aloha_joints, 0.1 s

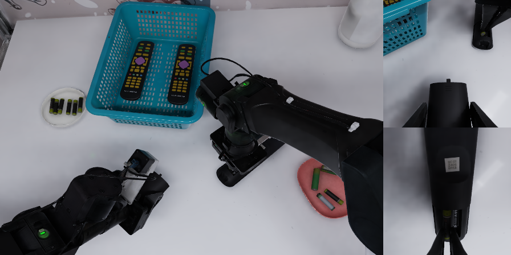R joints 38 115 84 -58 1 89, 292 -77 40, -1 0 -100, -78 -62 1, 6. L joints -45 60 20 -2 -5 -5, 216 102 76, 57 -47 -67, -63 -78 0, 50. Camera 10 -15 724, 47 4 -88, 3 -100 -3
[-0.788, 1.056, 0.354, -0.027, -0.084, -0.084, 0.58, 0.670, 2.011, 1.462, -1.018, 0.017, 1.556, 0.06]

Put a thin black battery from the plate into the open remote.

[-0.788, 1.056, 0.354, -0.027, -0.084, -0.084, 0.54, 0.669, 2.017, 1.369, -0.921, 0.017, 1.540, 0.05]
